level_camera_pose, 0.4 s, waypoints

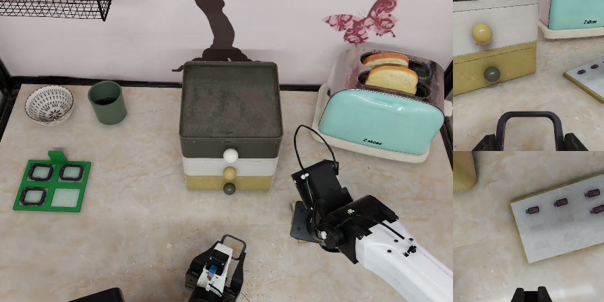R 179 759 318, 1 91 41, 98 7 -18, 13. L 18 794 267, 41 18 90, 91 2 -42, 49. Camera 867, 1 84 54, 100 -2 0
R545690329501591541598507482013 L505698317541518590591502458049

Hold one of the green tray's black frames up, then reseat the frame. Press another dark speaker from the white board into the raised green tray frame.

R543688328500593537598507482000 L508696316541514590591502458034
